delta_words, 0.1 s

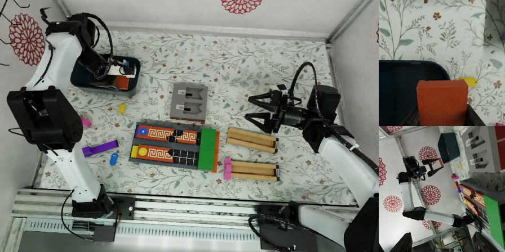R 196 593 266, -94 19 28, 9 94 -32, 71. L -244 679 407, 31 95 1, -11 5 -99, 46. Camera 800, 2 94 34, 100 -2 0

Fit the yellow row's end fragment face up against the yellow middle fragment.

R left 14 up 10 away 2 tipaway 2 cw 5 tipright 2 close 1 L right 30 up 9 tipaway 9 cw 5 tipright 7 close 16
